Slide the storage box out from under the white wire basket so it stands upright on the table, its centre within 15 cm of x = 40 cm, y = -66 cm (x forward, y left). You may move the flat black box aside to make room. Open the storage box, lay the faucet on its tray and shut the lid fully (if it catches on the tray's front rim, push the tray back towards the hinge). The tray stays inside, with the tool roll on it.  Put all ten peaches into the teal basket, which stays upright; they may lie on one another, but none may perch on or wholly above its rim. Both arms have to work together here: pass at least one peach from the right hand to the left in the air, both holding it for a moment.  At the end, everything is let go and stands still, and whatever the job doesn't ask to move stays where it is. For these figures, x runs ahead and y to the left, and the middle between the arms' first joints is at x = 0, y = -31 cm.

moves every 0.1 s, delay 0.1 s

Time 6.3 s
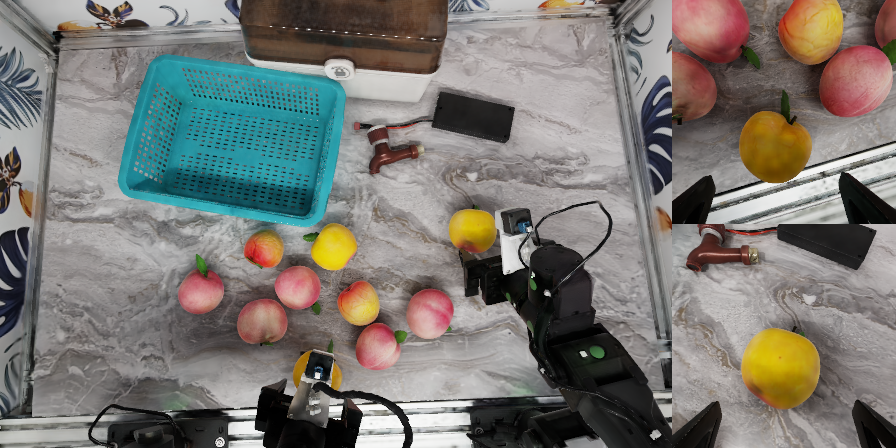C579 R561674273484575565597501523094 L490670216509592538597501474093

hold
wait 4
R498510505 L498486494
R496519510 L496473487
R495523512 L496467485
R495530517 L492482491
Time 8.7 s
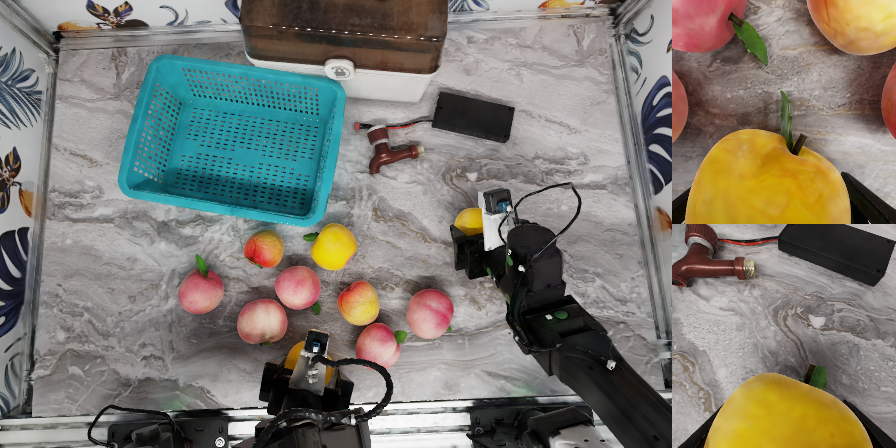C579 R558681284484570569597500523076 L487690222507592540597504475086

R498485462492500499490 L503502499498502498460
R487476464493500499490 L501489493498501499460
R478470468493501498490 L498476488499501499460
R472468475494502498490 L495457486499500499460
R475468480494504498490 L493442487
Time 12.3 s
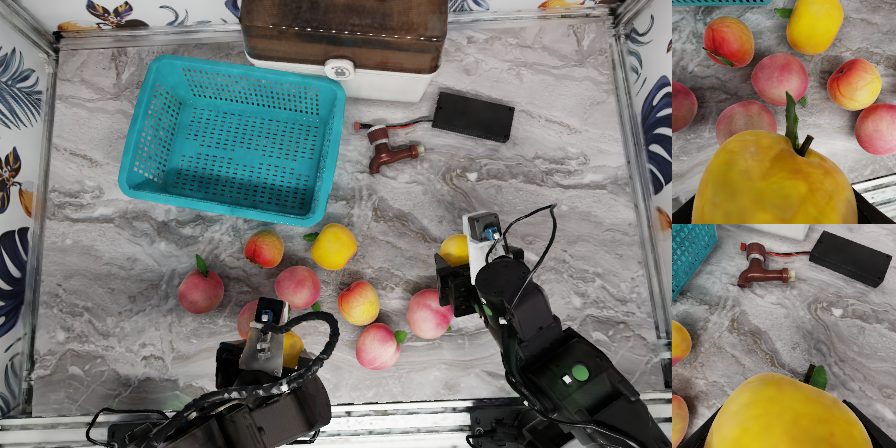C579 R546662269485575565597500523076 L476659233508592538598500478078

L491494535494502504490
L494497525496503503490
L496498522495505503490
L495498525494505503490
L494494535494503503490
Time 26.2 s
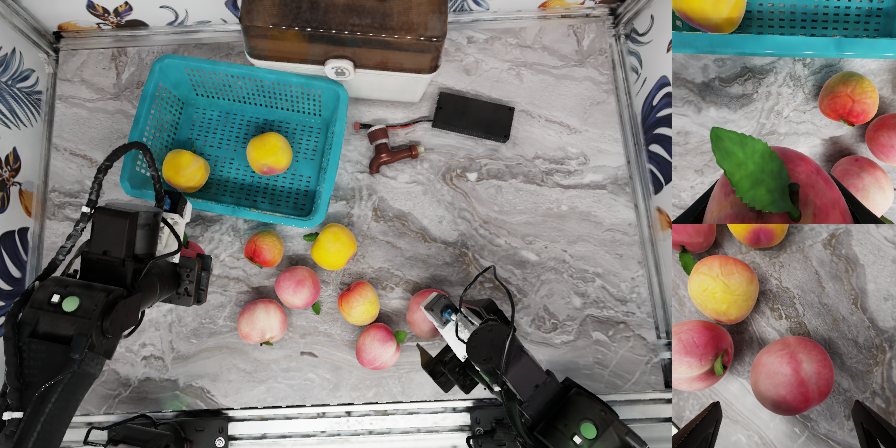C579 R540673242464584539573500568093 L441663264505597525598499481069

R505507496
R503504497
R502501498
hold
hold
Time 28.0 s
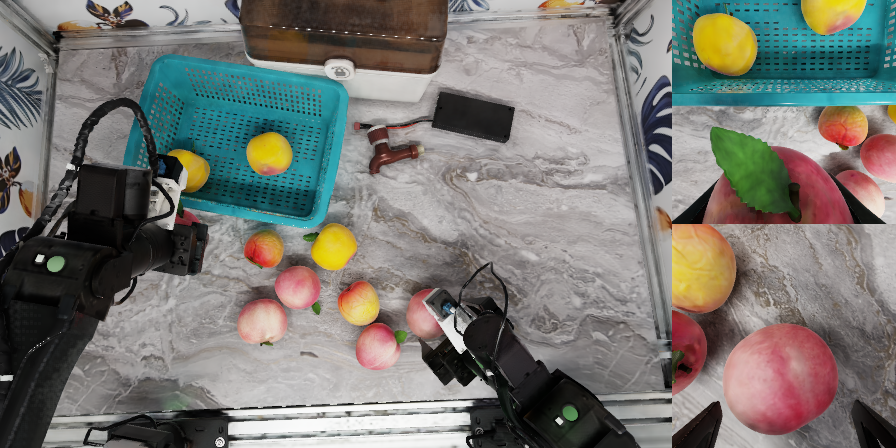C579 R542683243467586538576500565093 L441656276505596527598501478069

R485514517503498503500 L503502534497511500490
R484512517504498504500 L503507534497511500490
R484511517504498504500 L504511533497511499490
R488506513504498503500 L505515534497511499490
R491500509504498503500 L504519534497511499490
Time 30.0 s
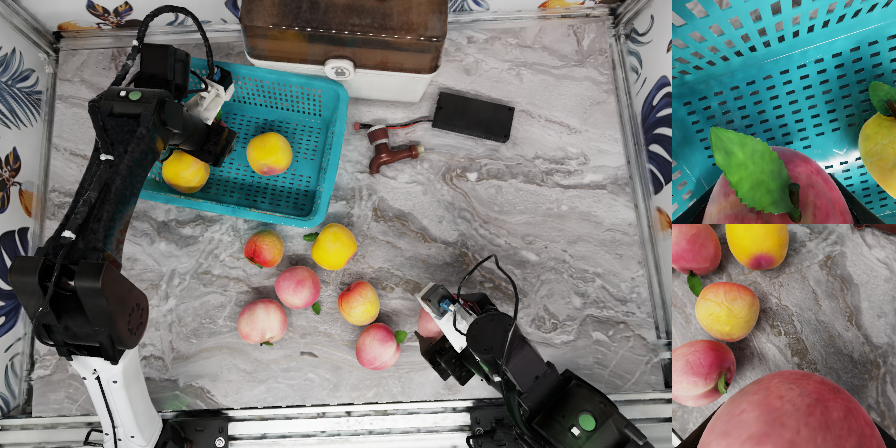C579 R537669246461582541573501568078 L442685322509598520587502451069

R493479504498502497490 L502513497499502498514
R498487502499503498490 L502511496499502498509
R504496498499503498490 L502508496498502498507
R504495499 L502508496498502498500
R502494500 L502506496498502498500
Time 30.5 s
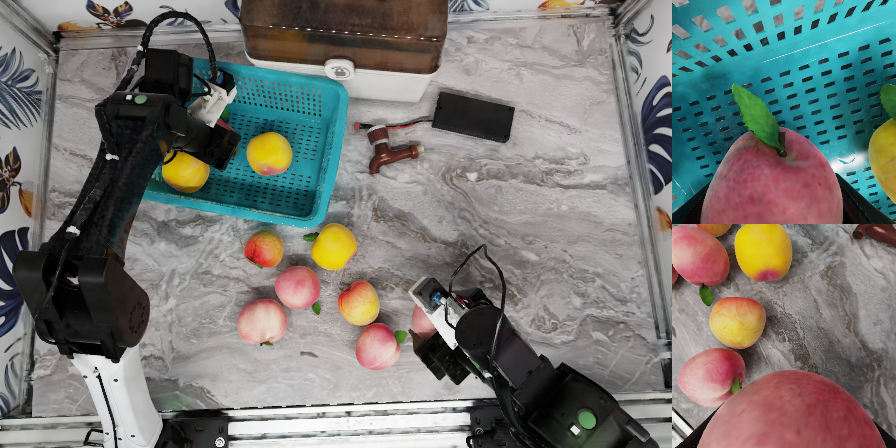C579 R534664246463584539573501568078 L442688322509597520587502451077

R501493500 L501506496
R501493501 L501505497
R500493501 L499488496
R500496501 L498473495
L497467494
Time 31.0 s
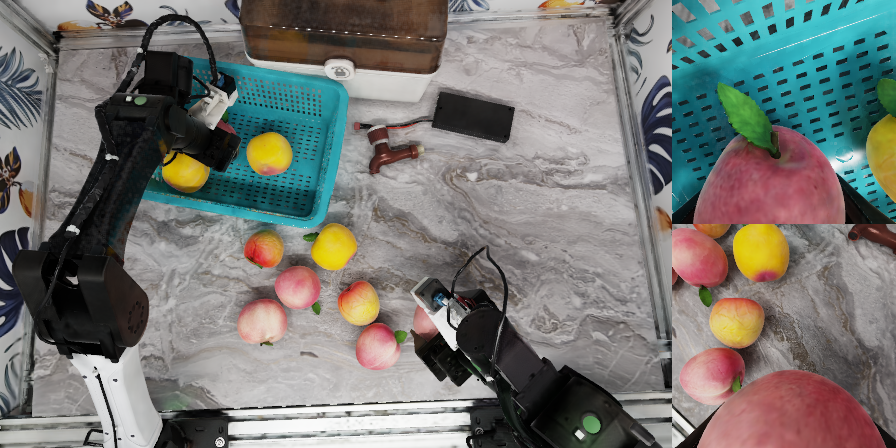C579 R535663246464584540574501567078 L442689321511598518586500449077

L497453494502500500500
L498443493504500499500
L498433491505501499500
L499438495506501498500
L504441488511503495516
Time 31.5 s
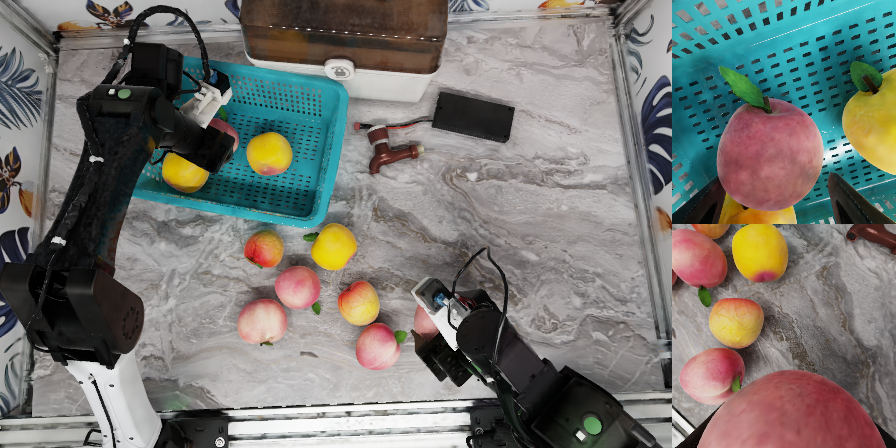C579 R535663246464584540575500567078 L442679318512598516586498449077

L509448477514505493516
L510456476514506493509
L516457483520508490500
L520463488525509488500
L524471481526511486500
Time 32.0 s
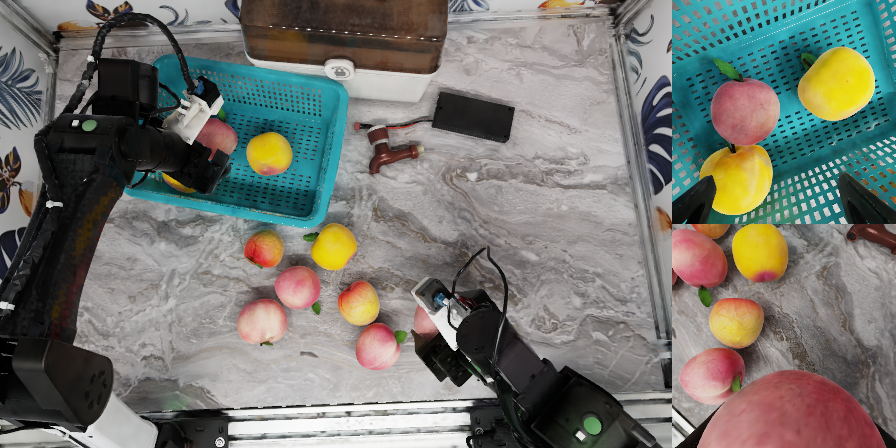C579 R535663246464584540575500567078 L444667307521594526583497444092

L526468484528512486500
L527463489531512485500
L528461490532512484500
L530461488532513484500
L531461487532513484500
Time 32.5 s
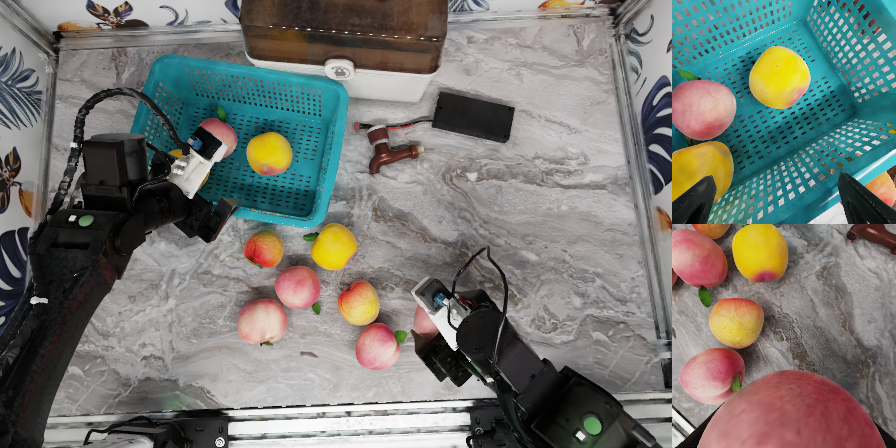C579 R535663246464584540575500567078 L450665294539582543575499434092

L531461486532513484500
L531461483532513483500
L530459482532513483500
L530458482532513483500
L530457481531513483500
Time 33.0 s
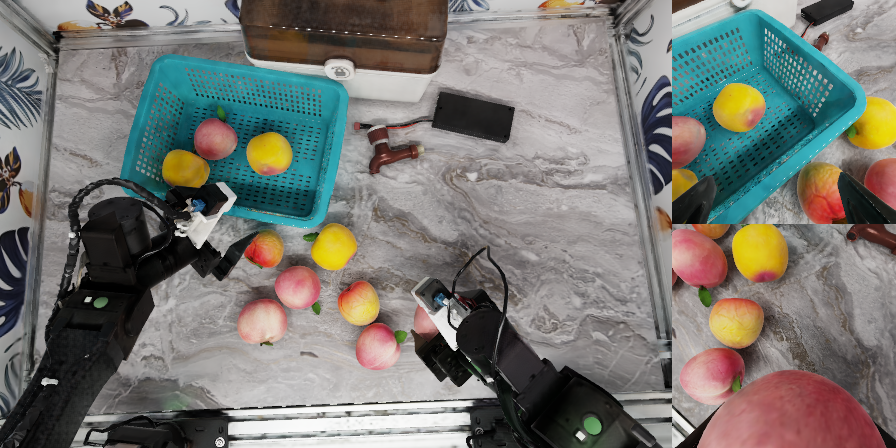C579 R535663246464584540575500567078 L459662283558559556566507425092

L529457479531513482500
L529457477531513482500
L527457478530512483500
L521458486525509486500
L517458488523507487500
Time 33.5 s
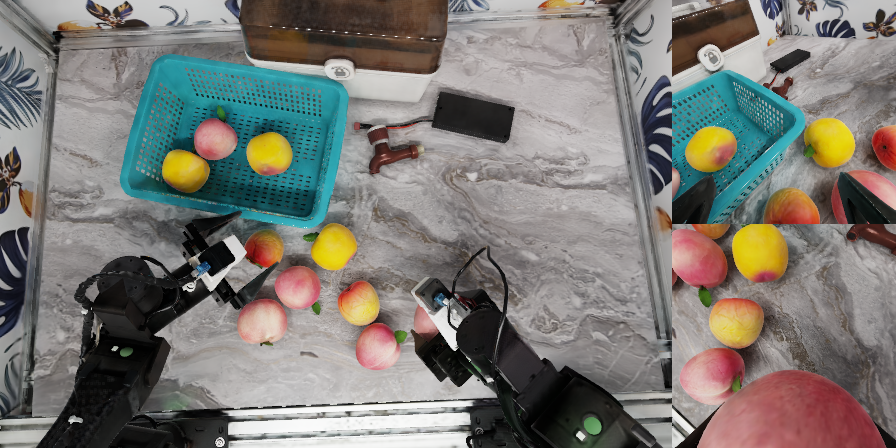C579 R535662246464584540575500567078 L469659272574533559556518419092

L515460489522506488500
L514466486519506489500
L512469488517505490500
L509472492514504491500
L508476493512503492500
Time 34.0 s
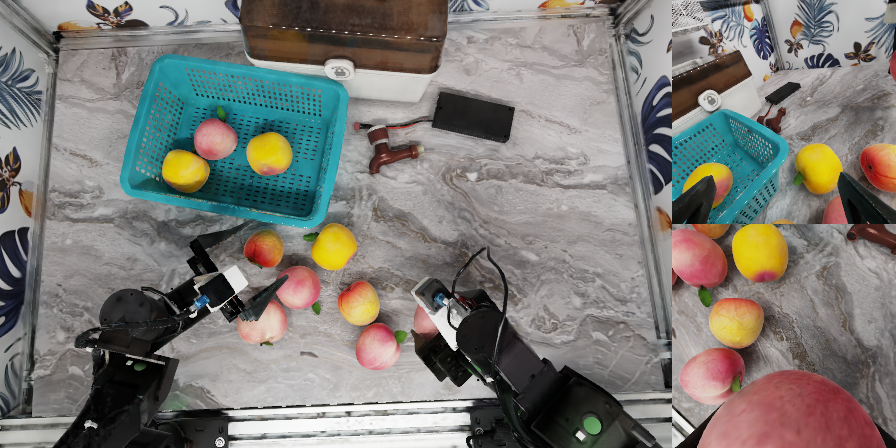C579 R535663246464584540575500567078 L473653267580515557552528419092

L508479493510503493500
L508481492510503493500
L507481492510503494500
L506483493509502494500
L505482495507502495500
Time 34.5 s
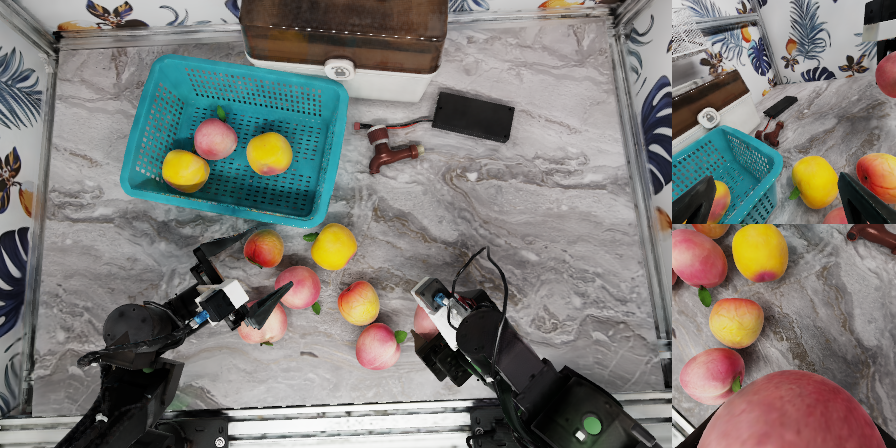C579 R535663246464584540575500567078 L475651265583507555551532420092

L504484497506501495500
L503486498504500496500
L502488499503500497500
L502489499503500497500
L501490500503500497500
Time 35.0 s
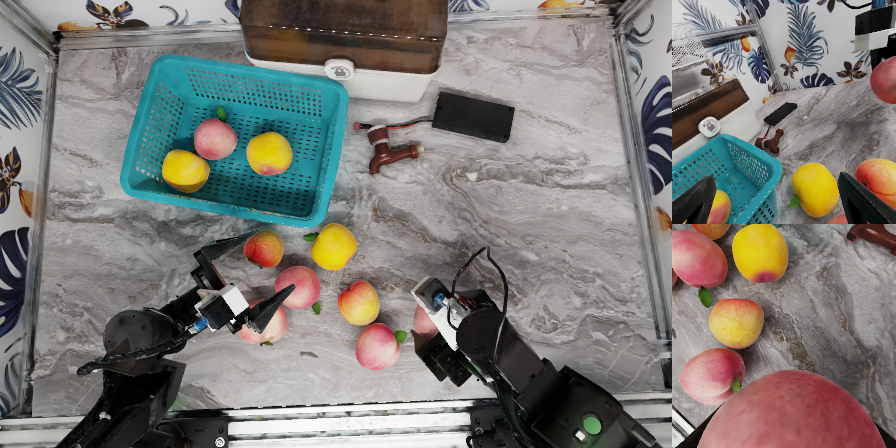C579 R535662246464584540575500567078 L476649264584504554550534420092

L501490500503500497500
L501493500
L501496500
hold
hold
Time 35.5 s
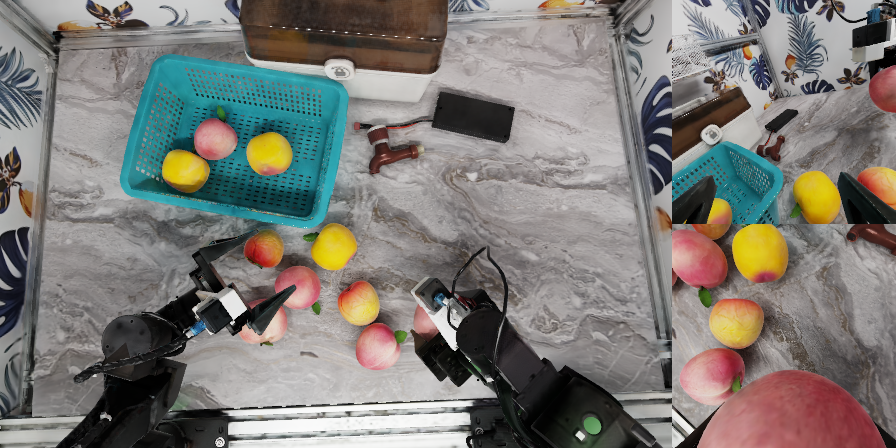C579 R535662246464584540575500567078 L477647264584500554550535421092

hold
R490496510496499502490
R479492519492499504490
R479491519492498505490
R477492520490498506490
R476491518489497507490
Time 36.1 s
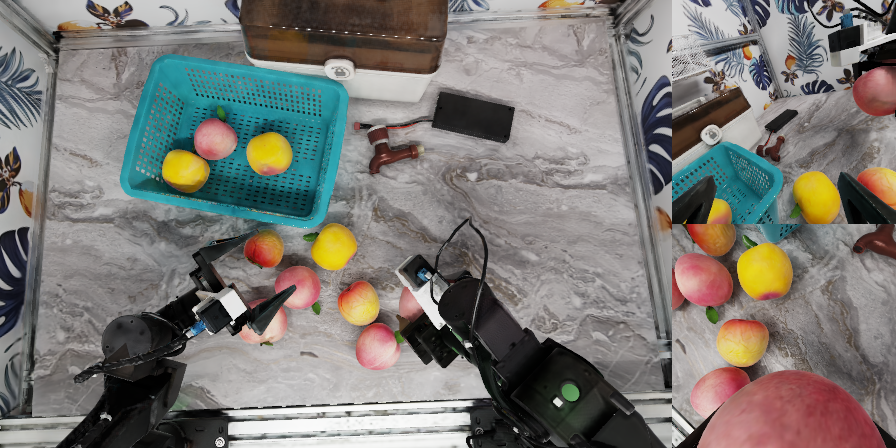C579 R529661252462586535574506567078 L477647264584500554550535421092

R470487523487496508490
R478493514489497505490
R480496511487496505490
R480496510486496505490
R474493518484496506490
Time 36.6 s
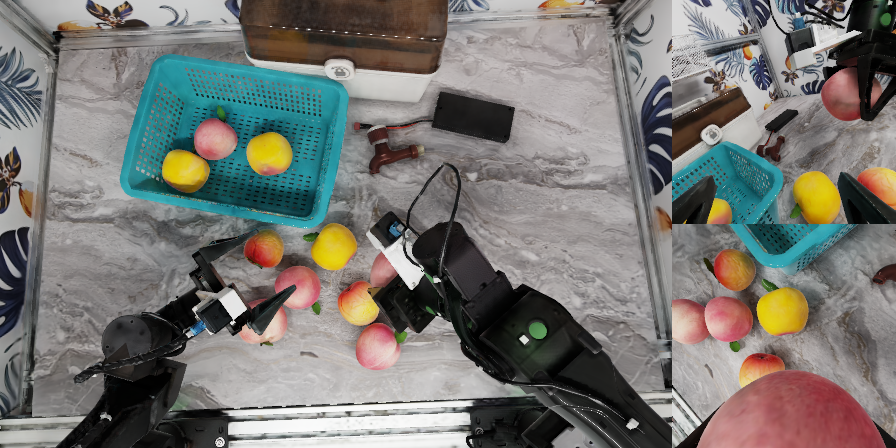C579 R517655262454586524572519567078 L477647264584500554550535421092

R481497511486497504490
R482497509485497504490
R483496507484497505490
R480495511484497505490
R483498509484498504490
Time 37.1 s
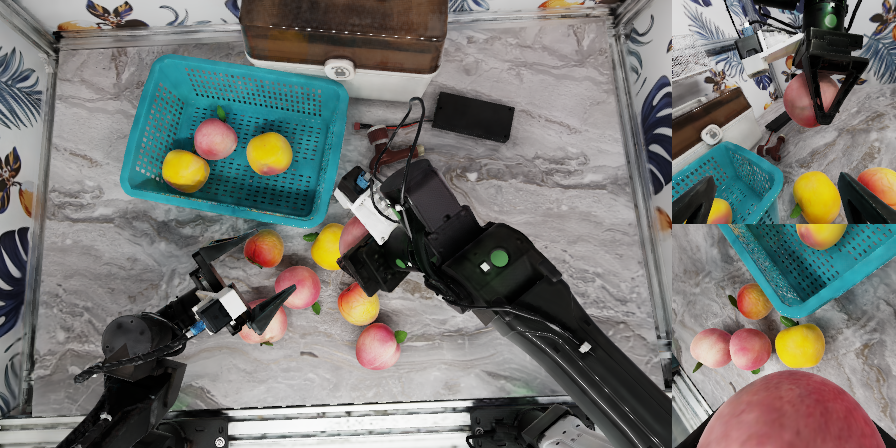C579 R506651272448584513568532566078 L477647264584500554550535421092

R492502499486498502490
R495503496487499502490
R497503496488499501490
R495502500489499502490
R496503500489499501490
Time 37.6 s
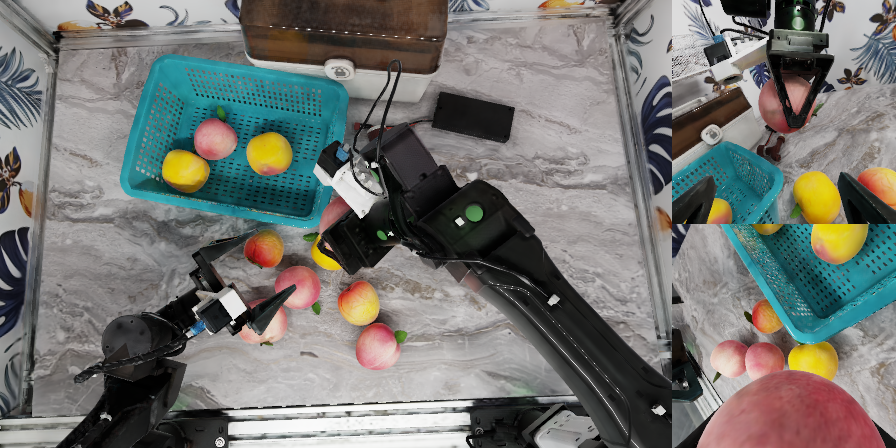C579 R499649276444583504564540565078 L477647264584500554550535421092

R498504498489500501490
R499504497490500501490
R499504497490500501490
R499504498490500500490
R500504498491500500490
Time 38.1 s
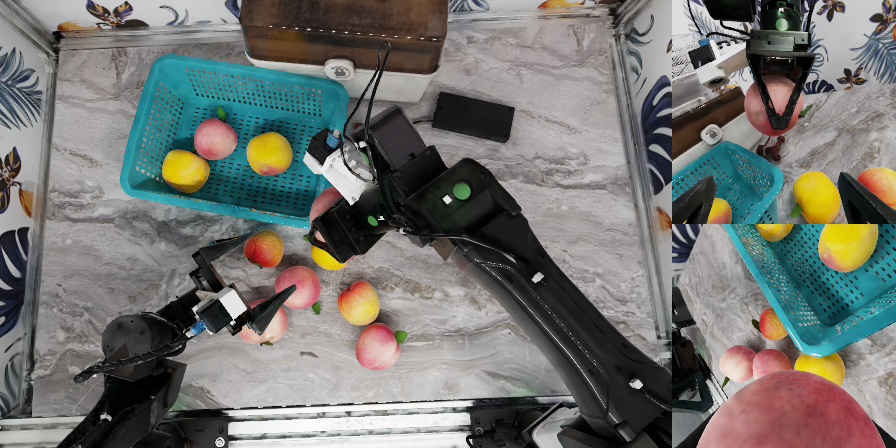C579 R496648279442582500563545564078 L477647264584500554550534421092

R502506495492500500490
R505507493492500499490
R505507493493501499490
R505507494493501499490
R505507494493501499490
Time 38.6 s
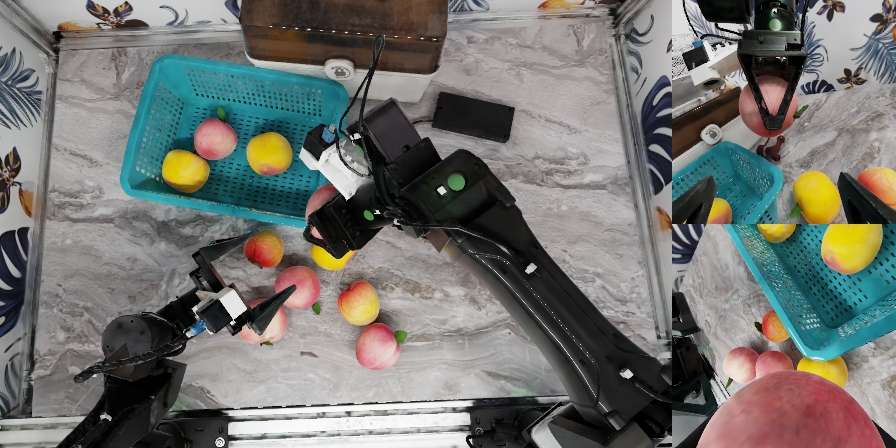C579 R495647279442581498562546563078 L477647264584500554550534421092

R504507495494500499490
R503505496496500499490
R501503497
hold
hold
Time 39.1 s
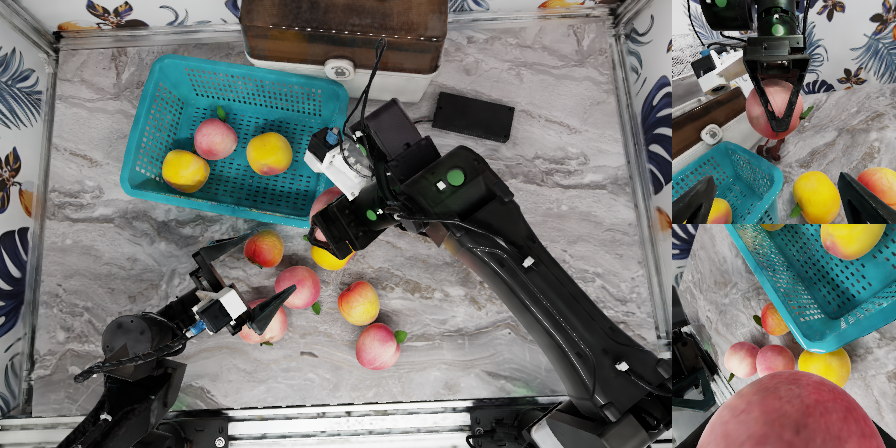C579 R496649278443582494564549560078 L477647264584500554550534421092

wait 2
L511496509
L522493518
L522493519
L524497523498498501500
L525501525497497502500
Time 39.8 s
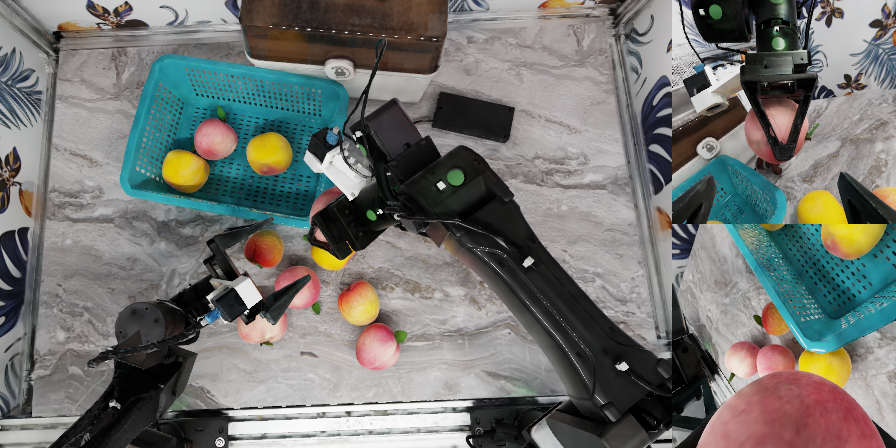C579 R496649278443582494563549560078 L483643268585498552549536421092

L526502523497498502500
L527504524497497502500
L527507523497497502500
L531507524498498501500
L531507525
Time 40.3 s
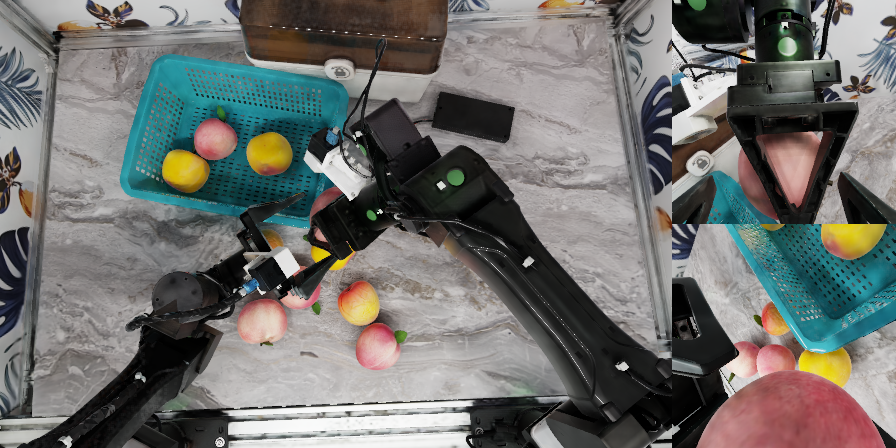C579 R496649278443582494563549560078 L494642276585500552549535420092

L520507518
L509506511
L501505505499498501460
L501505504499499501460
R502501498 L499504505500498501460
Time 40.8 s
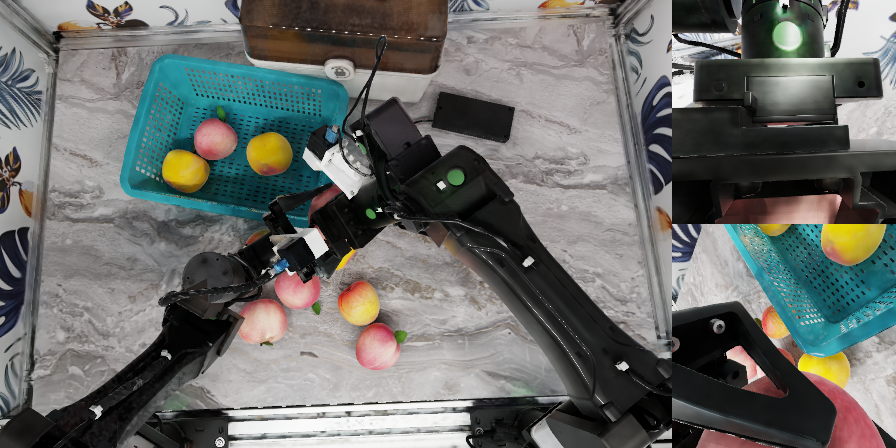C579 R496649279442581495563549561078 L501643280585501552549534420075

R502501497 L499504505500498501460
R502501497 L499503505500498501460
R502501497 L499503505500498501460
R502500498 L499503504
R502500498 L499502503
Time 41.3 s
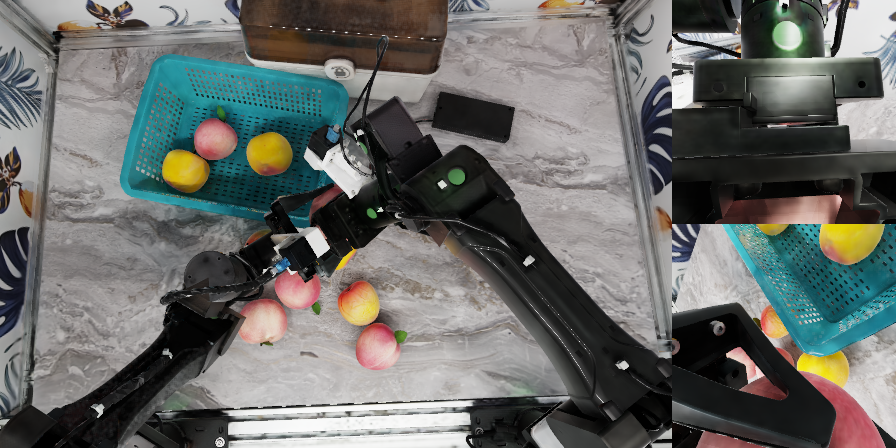C579 R496649279442581495563549560078 L501643281585501552549534420074

R501499498 L499502502
L499502502
L499502502
R500499498 L499502502
L499502502
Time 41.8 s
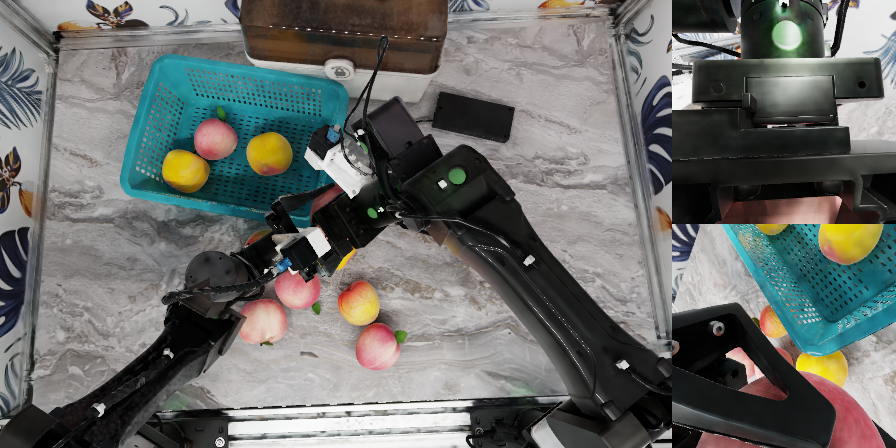C579 R497649279442582495563548561078 L502643281585501553549534420074

R500499498 L499502502
R500499498499500500514 L499501501
R500499498499500501512 L499501501
R500499498499500501511 L499501501
R497497502 L501499497
R496497504503499502500 L502495494500504498490
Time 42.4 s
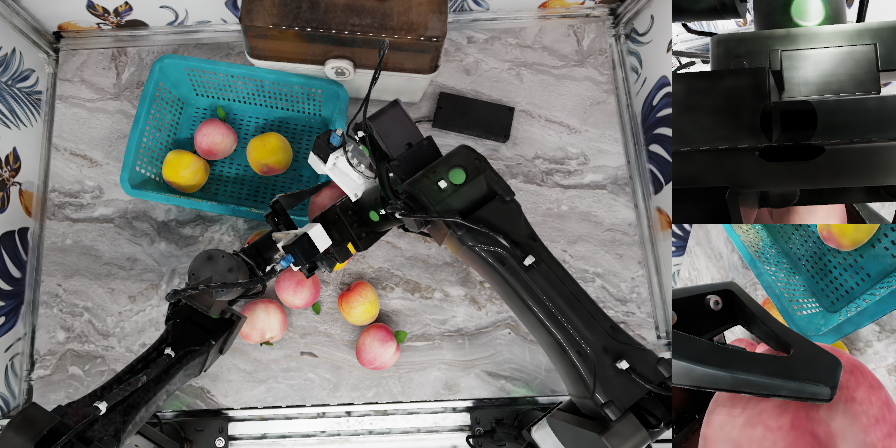C579 R498650277444583492565549558089 L501645282583503556552535422074

R496497504503499502500 L502495495500504498490
R503488504503499502500 L502495495500504498490
R510478505503500502500 L502495495500503498490
R517469505503500502500 L502496496500503498490
R519464505503499502500 L502496497
R519465503503499502500 L501496498
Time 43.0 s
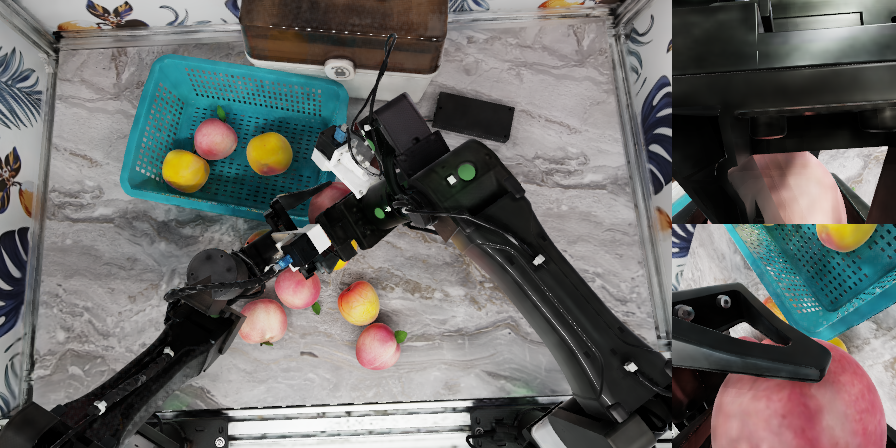C579 R500646278443582493565550558089 L501644282584503555550535421074

R517474500 L501497499
R512485497 L500497499
R510488498 L500497500
R510488499 L500498500
R509486501
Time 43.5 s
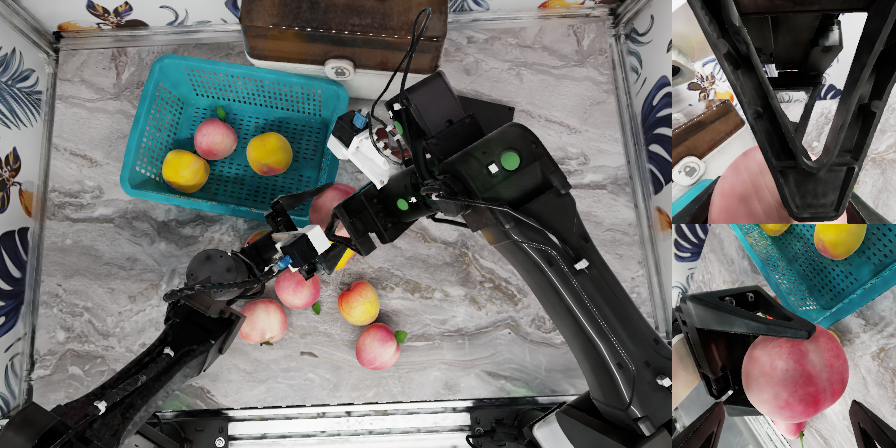C579 R504638278442581493564550559089 L501644281584502554550534420074

R509488502
R509489502
R509490502
R509490503
R506493503
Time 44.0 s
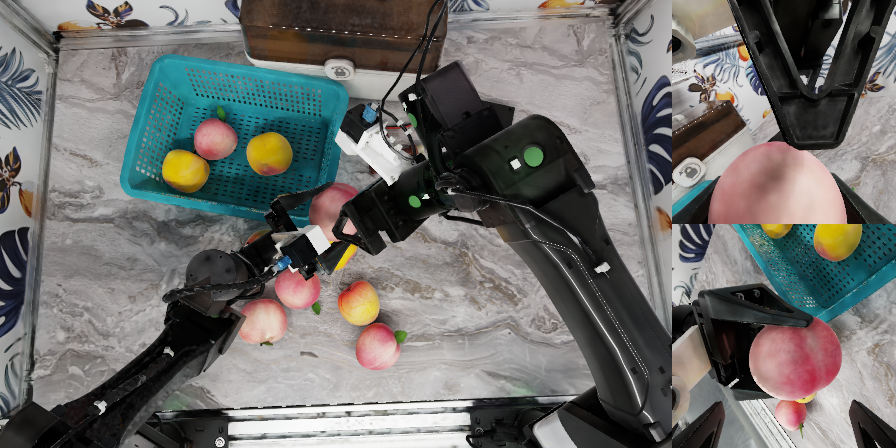C579 R507634278442581494563550559089 L501644281584502554550534420074

R504496503
R503501502
R503501503
R502501504
R502501504
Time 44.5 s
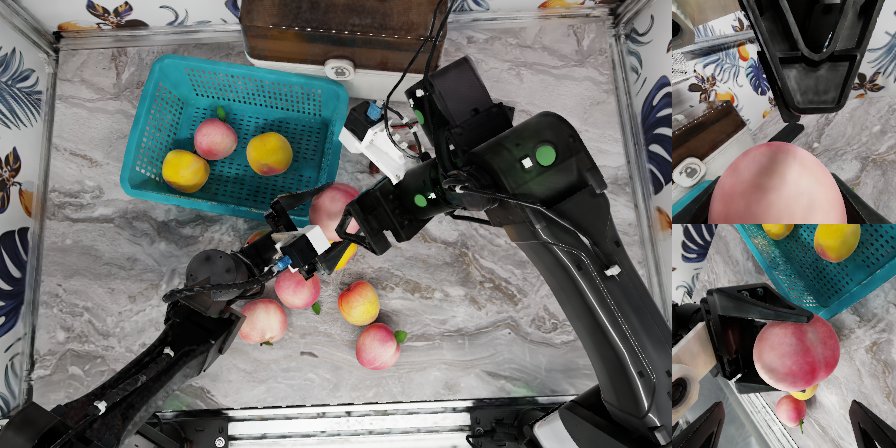C579 R507632278442581494563550559089 L501644281584502554550534420074

R502501504
R501503503
R500504502
R499505502
R499505502
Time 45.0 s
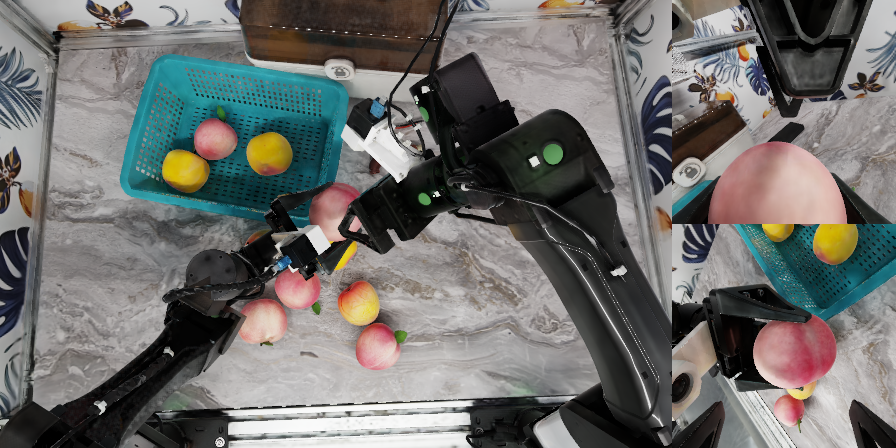C579 R508632279442581494563549560089 L501644281584502554550534420074

R499504502
R500502501
hold
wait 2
L494502503496497502490
L489504507492495504490
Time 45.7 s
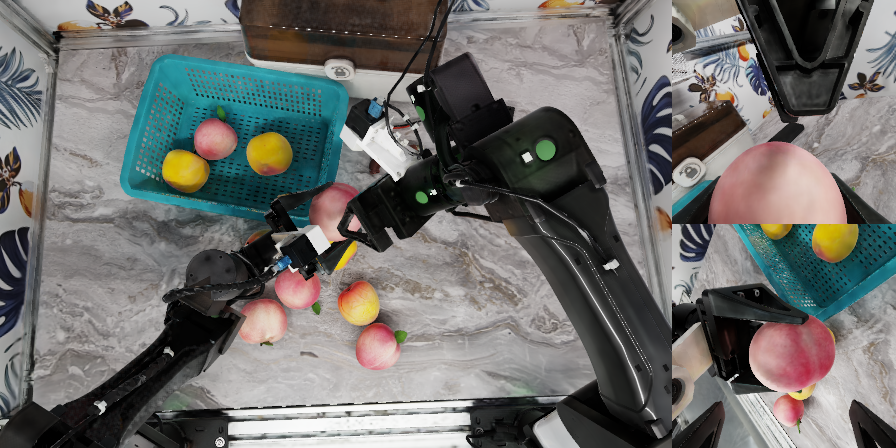C579 R508633279442581493563550560089 L501644281584502554550534420074

L481508512485491507490
L475511517481488510490
L472515519477486511490
L471520519474485512490
L471525517472485513490
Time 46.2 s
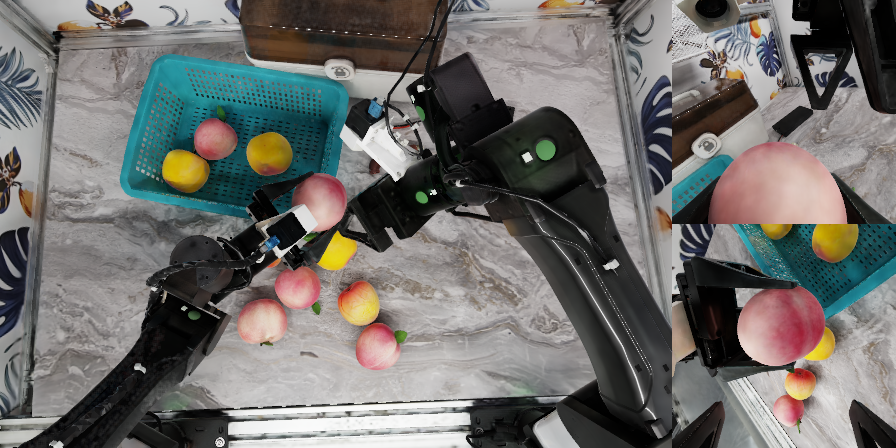C579 R508633279442581493563550560089 L494643286578515561556527422074

L470528516471485513490
L469528514471485513490
L468527512471485513490
L467525511471485513490
L468525510471485513490
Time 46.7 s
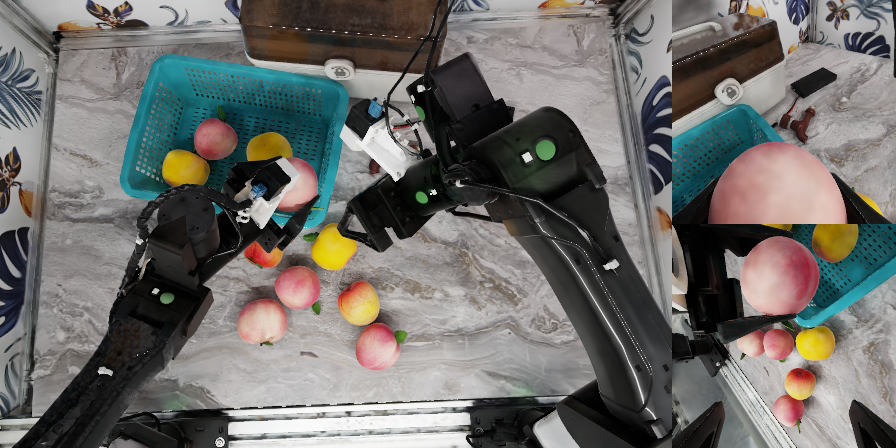C579 R508633279442581493563550560089 L484647293562542566568513428074

L468530509471484513490
L467537507469484514490
L467540505468484514490
L466537504469485514490
L467535503470485513490
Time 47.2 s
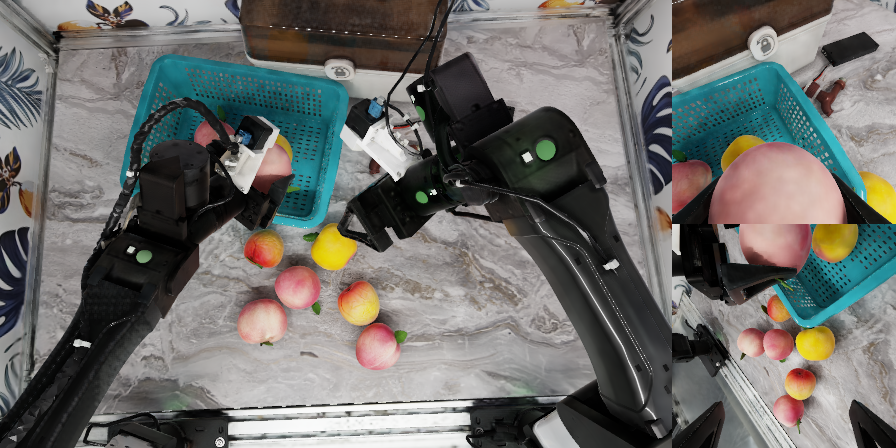C579 R508633279442581493563550560089 L473650300544567560579503439074

L467534501470485513490
L468535500469484513490
L468535498469484513490
L468536496469484514490
L468537493469485514490
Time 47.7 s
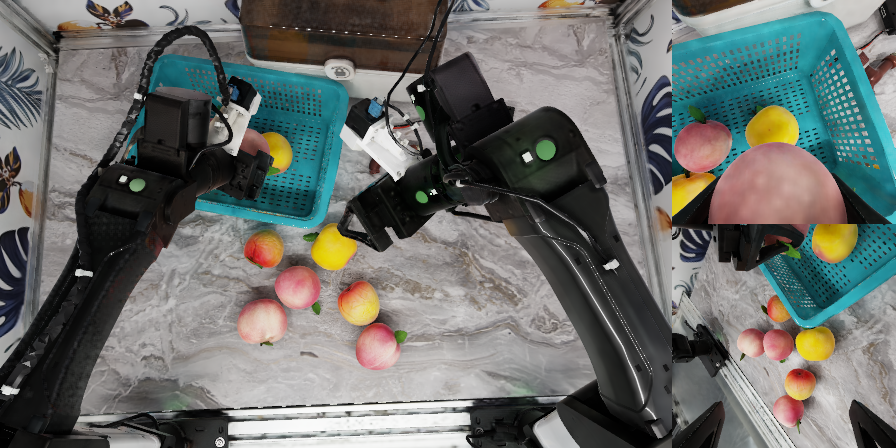C579 R508633279442581494563550560089 L464657307525586545589498454074

L468541491469485514490
L468545488468484514490
L472552483472486512490
L476556479476489510490
L480551477480492508490
